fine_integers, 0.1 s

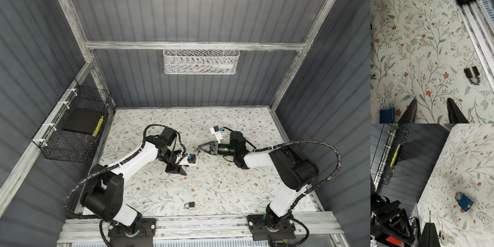R 323 -12 147, 26 95 -17, 42 -27 -86, 1. L 209 70 136, -13 -63 -77, -97 24 -4, 41. Camera -151 86 890, 65 -2 -76, -3 -100 1
32291,-1159,14668,-17657,-2093,-5554,136,20925,7018,13637,15615,-20198,6038,4061

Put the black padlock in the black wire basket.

32944,-1468,14741,-17640,-5717,-9560,0,15525,6275,11092,17083,-18603,6949,4756
